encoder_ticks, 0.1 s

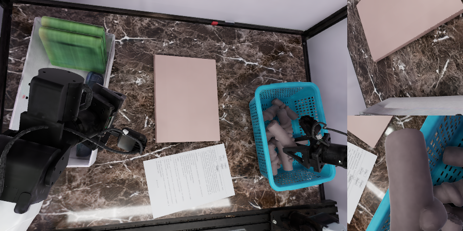R joints 13 79 65 -59 -23 -19, 272 -285 158, 19 43 -88, 56 -79 -27, 41. L joints -16 90 84 -52 21 97, 363 231 217, 35 -49 -80, -76 34 -55, 80. Camera 289 202 702, 13 -22 -97, -2 -98 22
2195,2944,2786,1375,1790,1834,41,1861,3071,3008,1460,2292,3156,80

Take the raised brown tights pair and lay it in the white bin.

2257,2980,2846,1401,1742,1973,0,1832,3043,2961,1550,2322,3146,80
